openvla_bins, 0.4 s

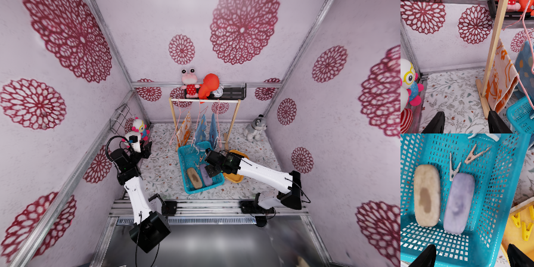R 81 213 730, -19 32 93, 86 -40 31, 75. L -323 57 715, 20 -63 75, 98 14 -14, 49. Camera 891, 0 -63 -77

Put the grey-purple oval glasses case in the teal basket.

127 129 128 127 129 127 205 128 128 128 128 128 128 136
